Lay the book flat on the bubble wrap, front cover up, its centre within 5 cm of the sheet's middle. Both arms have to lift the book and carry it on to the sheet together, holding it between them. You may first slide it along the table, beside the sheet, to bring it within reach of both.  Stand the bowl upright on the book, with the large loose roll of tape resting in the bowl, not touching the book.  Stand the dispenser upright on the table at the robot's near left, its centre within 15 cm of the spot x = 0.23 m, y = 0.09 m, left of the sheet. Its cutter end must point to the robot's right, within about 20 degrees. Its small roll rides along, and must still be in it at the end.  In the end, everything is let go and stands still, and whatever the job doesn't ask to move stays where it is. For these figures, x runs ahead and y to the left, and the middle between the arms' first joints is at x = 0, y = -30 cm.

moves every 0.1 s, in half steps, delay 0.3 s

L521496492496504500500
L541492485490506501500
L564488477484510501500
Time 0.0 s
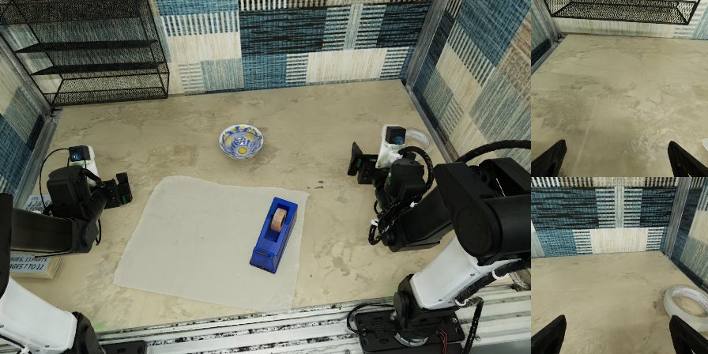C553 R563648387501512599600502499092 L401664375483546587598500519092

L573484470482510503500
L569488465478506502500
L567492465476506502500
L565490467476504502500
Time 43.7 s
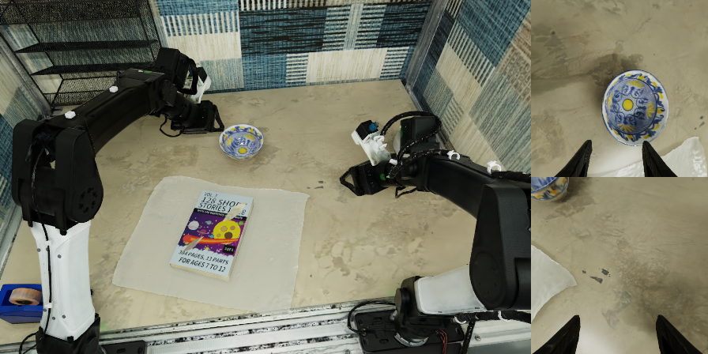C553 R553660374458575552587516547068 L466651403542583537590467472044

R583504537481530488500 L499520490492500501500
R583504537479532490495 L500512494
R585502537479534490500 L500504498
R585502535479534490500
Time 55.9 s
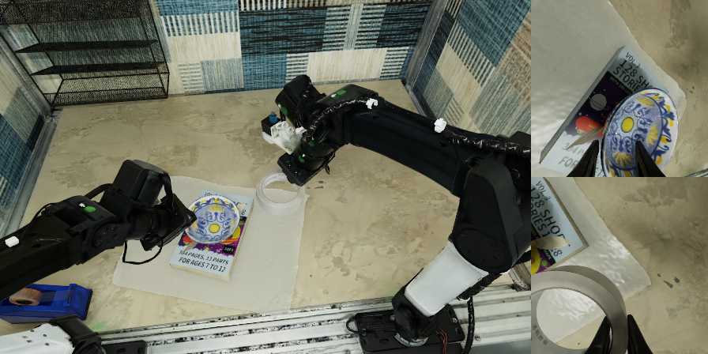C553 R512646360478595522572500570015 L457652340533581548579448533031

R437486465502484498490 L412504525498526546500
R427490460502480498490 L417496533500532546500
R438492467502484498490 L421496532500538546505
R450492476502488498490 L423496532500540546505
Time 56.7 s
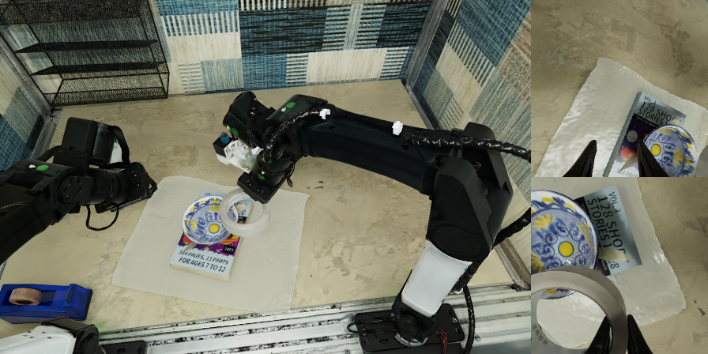C553 R492647349476596516556500583015 L434641353515583554595473515035

R500482502 L463508511494524526500
R500484502 L463508513494522524500
R500486500 L467506511492518519500
R502492498 L475508508493516515500
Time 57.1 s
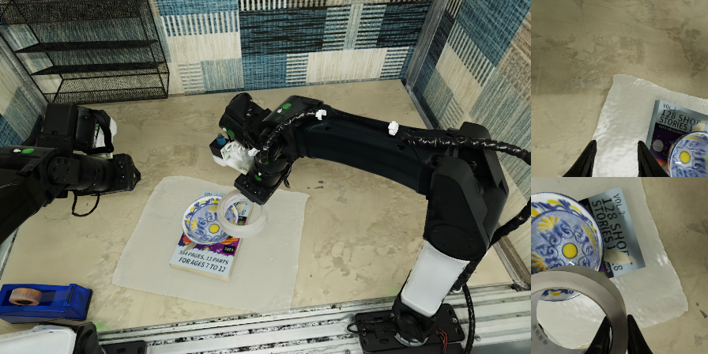C553 R492647349476596516556500583015 L428639357511583555599485503035

R502496496 L480510504493514513500
R502496498 L482512503491512511500
L482512505491510511500
L481510507493508511500
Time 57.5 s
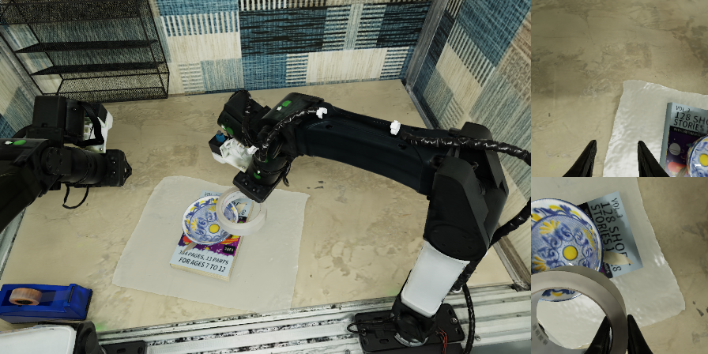C553 R492645350476596517557499582015 L423637359508582556600493496035

R498496500 L482510505493508509500
L486512503491506507500
L490512501492504505500
R500496502 L494514500492504505500
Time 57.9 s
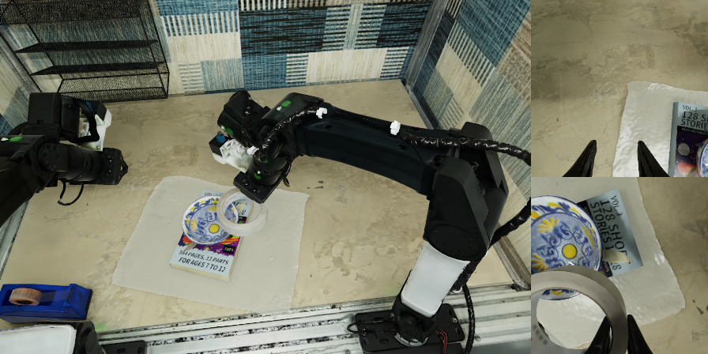C553 R492645349477596517557499582015 L421637361507582557600497492035

L496514498492502503500
L496514498492502503500
L496514498490502503500
L496514498492502501500
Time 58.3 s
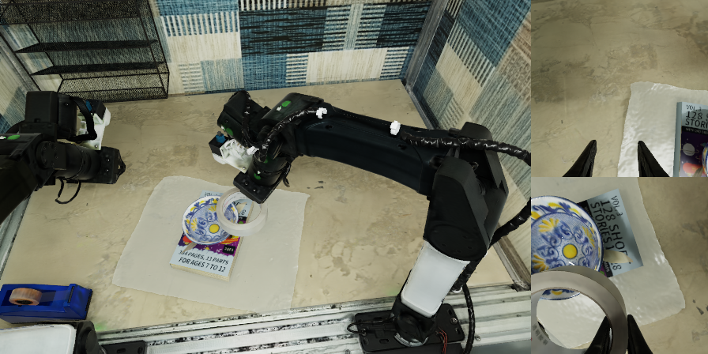C553 R492645349477596517557499582015 L420636361506582557600499491035

L496510496494500502500
L496506494
L498504496
hold
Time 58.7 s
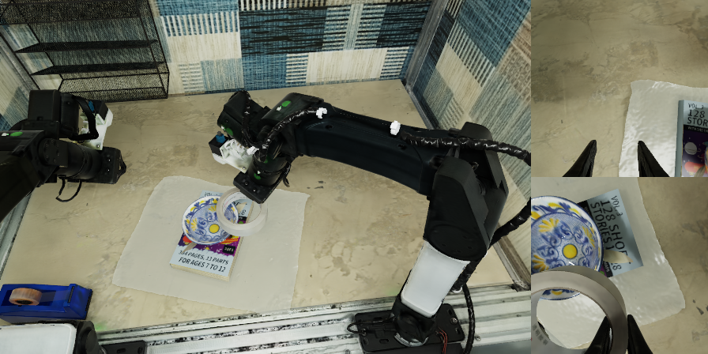C553 R492645349477596517557499582015 L420638361506583555599500490035

hold
hold
hold
hold
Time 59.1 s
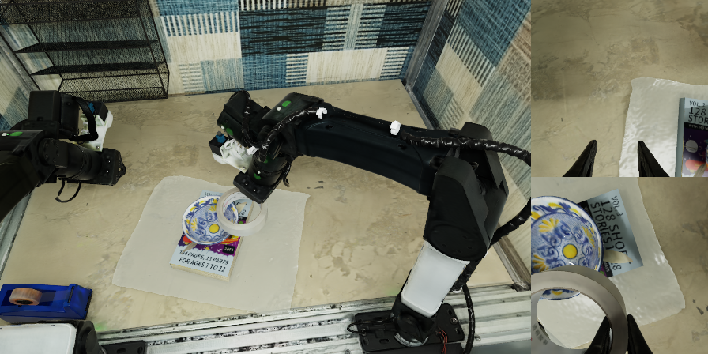C553 R492645349477596517557499582015 L419638361506584554599500490035

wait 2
R480502500
R462504503
R441508505
R430526502494500496490
R432542499493502491490
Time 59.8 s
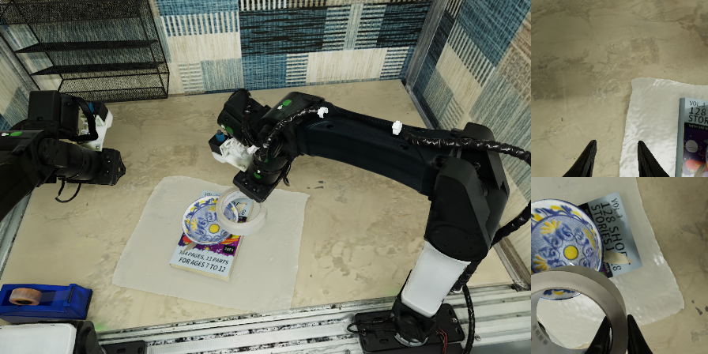C553 R491644350475595518557499582015 L419638361506584554599500490035

R442546497493502489490
R460540495493504489490
R478546496493504489490
R492554495495504490490
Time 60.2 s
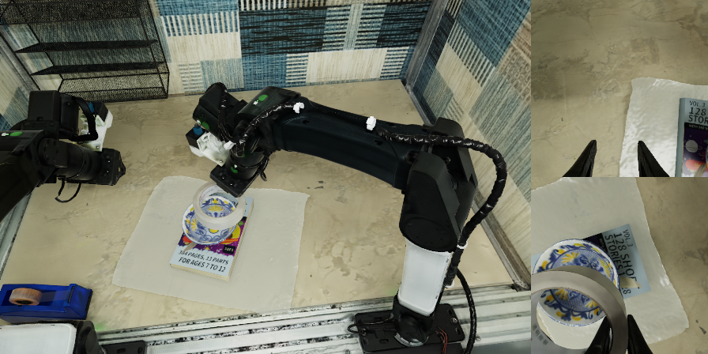C553 R479643351472594519555500583015 L419638361506584554599500490035

R498560494495502490490
R496562494495502490490
R496558494495502490490
R498558494495502492490
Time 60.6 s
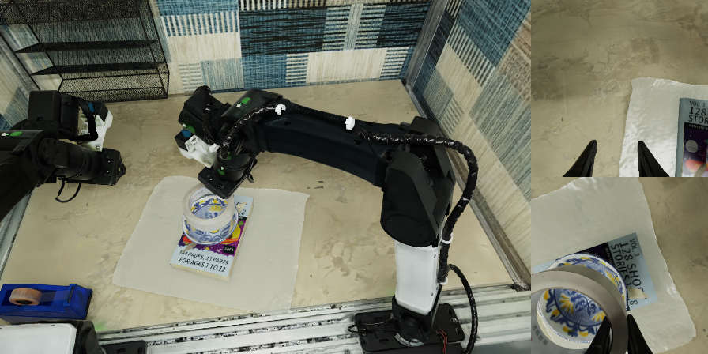C553 R475644352473594518556500583015 L419638361506584554599500490035

R500560494495502492490
R503562492495500492490
R500560494495500492490
R498556494497500492490
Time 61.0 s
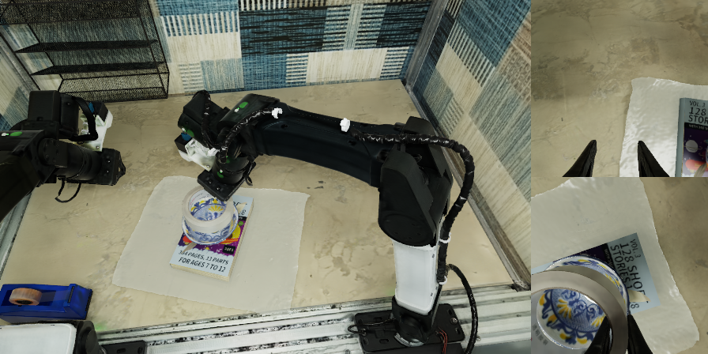C553 R475647352473595518556500583015 L419638361506584554599500490035

R498550494497500492490
R500548494495500492490
R503546492495500492490
R503546492495500490490
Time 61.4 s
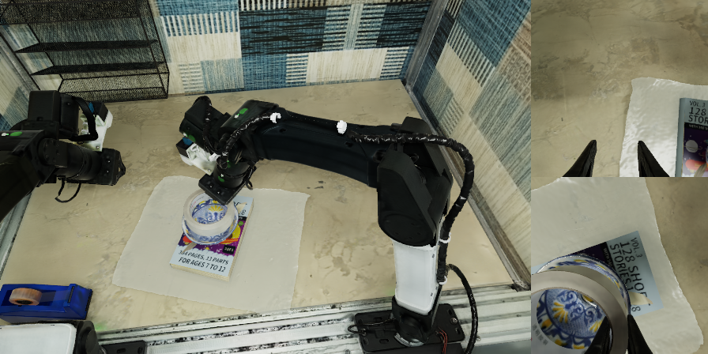C553 R475649352473595518556500583015 L419638361506584554599500490035

R505540492495500492490
R502524494496500494490
R502508498
R504500498
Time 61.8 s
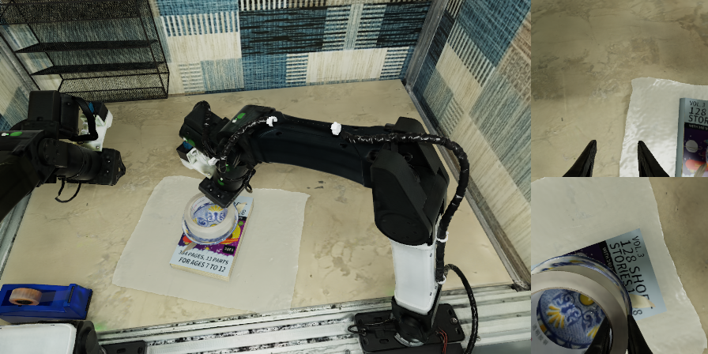C553 R475653351475595517556500583015 L419638361506584554599500490035

R504500498
R504500500
R504500500
R504500498
R504500500
R504500500
R504500500
R504500498
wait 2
R502500500500500500515
R500498502500500500515
R500500502500500500513
hold
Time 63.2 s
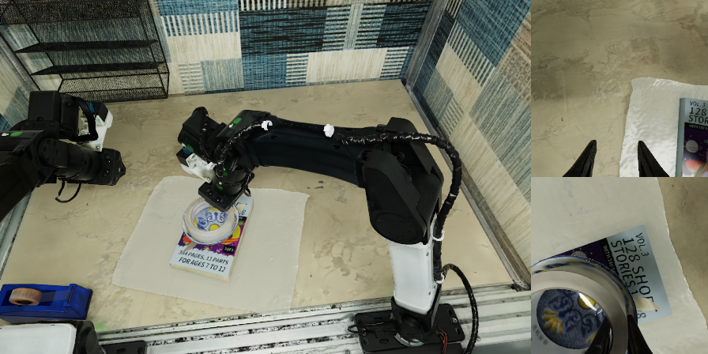C553 R474655351476596516556500583016 L419638361506584554599500490035

hold
hold
R498478502
R498458502
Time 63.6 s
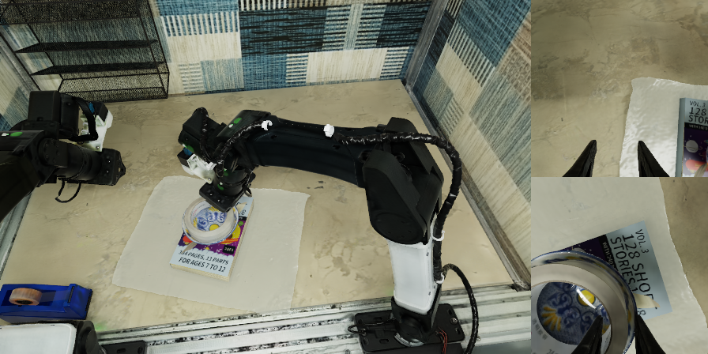C553 R475655351477596516556500583029 L419638361506584554599500490035

R508432501
R522420500
R546428496500500500510
R563432493500500500510
R575430494502500502513
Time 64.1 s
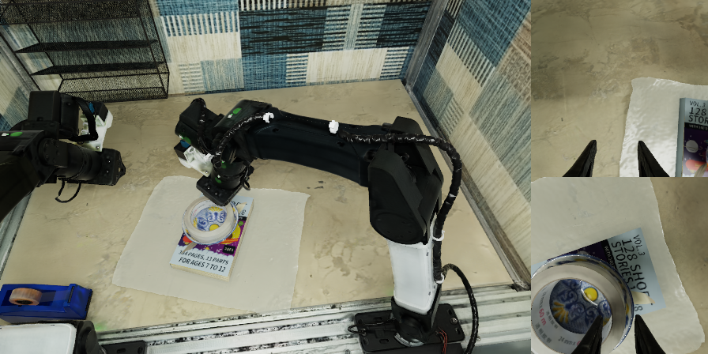C553 R474649351477596516556500583029 L419638361506584554599500490035

R577432492502498502508
R569446488500496502508
R559460487
R537476485498494500500
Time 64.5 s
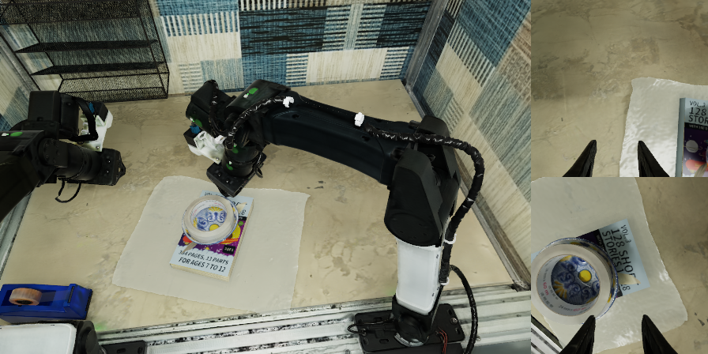C553 R482641352478596517558499581044 L419638361506584554599500490035

R521486486498494502500
R509490487498494502500
R507490489500496504500
R505490488500496504500
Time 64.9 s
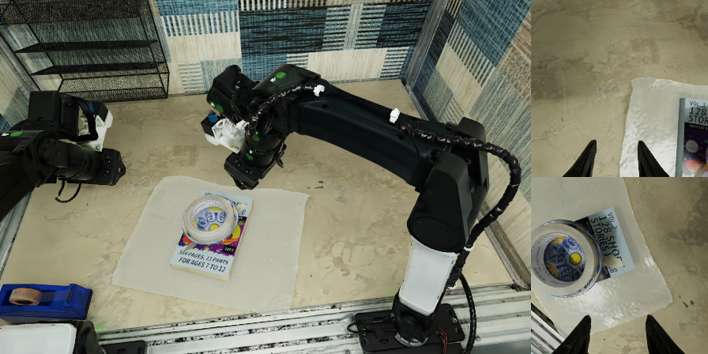C553 R490635352479596518558498581049 L419638361506584554599500490035

R503488488500496506500
R501488490500496506500
R500490494
R498494498
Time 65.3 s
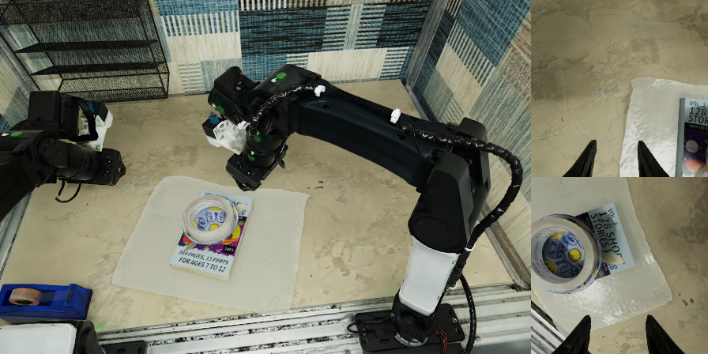C553 R491635351479596517557498582049 L419638361506584554599500490035

hold
hold
hold
hold
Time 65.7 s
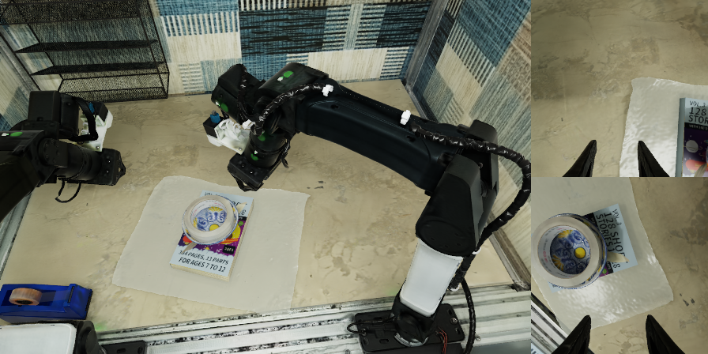C553 R491634350477596517556499583049 L419638361506584554599500490035

hold
hold
hold
hold
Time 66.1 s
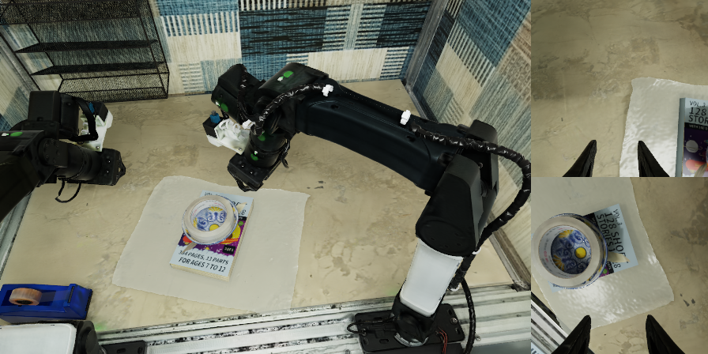C553 R491634350477596516556499583049 L419638361506584554599500490035

hold
hold
hold
hold
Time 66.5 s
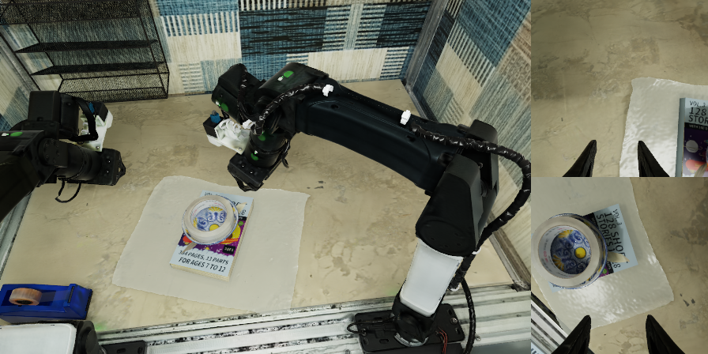C553 R491634350477596516556499583049 L419638361506584554599500490035

hold
hold
hold
hold
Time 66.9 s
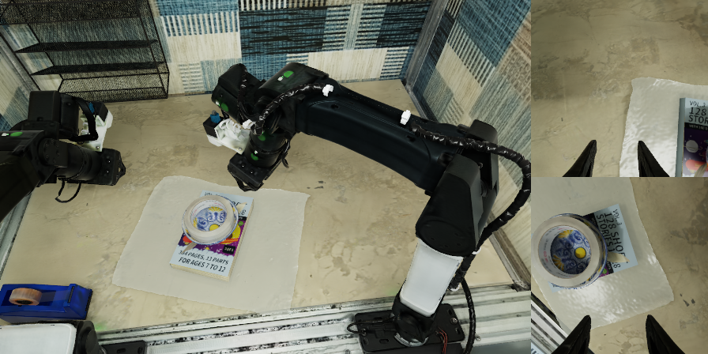C553 R491634350477596517556499583049 L419638361506584554599500490035

done
